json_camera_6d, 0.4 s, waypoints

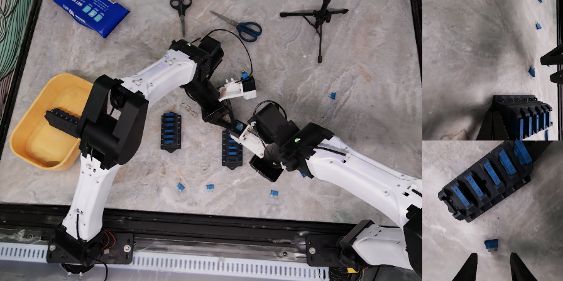R 124 46 827, -18 15 97, 58 -78 23, 35. L 53 -39 880, 59 63 51, 7 59 -81, 0. Camera 845, -3 -31 -95
{"right": {"position": [0.124, 0.046, 0.827], "rotation": [-0.793, -0.607, -0.048, 0.583, -0.780, 0.227], "gripper": 0.035}, "left": {"position": [0.053, -0.039, 0.880], "rotation": [0.808, -0.506, -0.303, 0.066, 0.589, -0.806], "gripper": 0.000}}

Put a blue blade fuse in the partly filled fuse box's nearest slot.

{"right": {"position": [0.118, 0.050, 0.837], "rotation": [-0.843, -0.518, -0.146, 0.471, -0.842, 0.264], "gripper": 0.036}, "left": {"position": [0.043, -0.035, 0.899], "rotation": [0.839, -0.475, -0.265, 0.098, 0.611, -0.786], "gripper": 0.000}}
